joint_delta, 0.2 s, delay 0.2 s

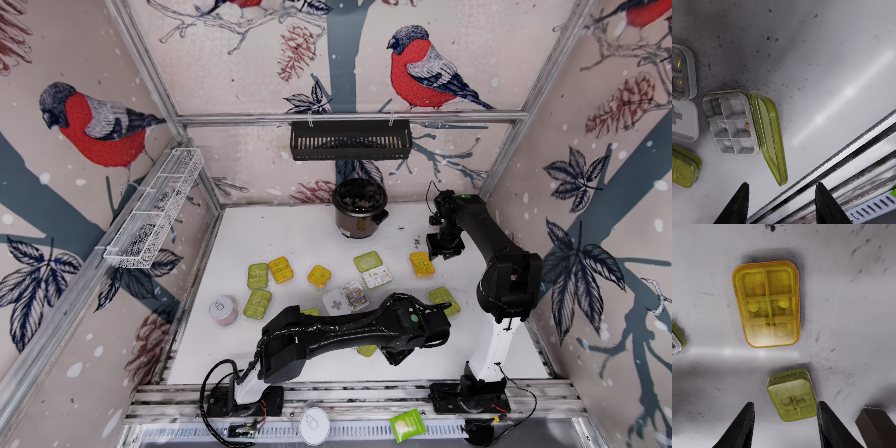R joints 4 115 104 -81 1 0, 379 -283 124, -2 -1 -100, 5 -100 0, 42. L joints -78 119 106 -80 -10 -24, 113 -72 112, 18 9 -98, -79 -58 -20, 42. Camera -118 50 887, 65 0 -76, -1 -100 -1

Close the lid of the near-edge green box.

R500500500500500500499 L495518503501464491501
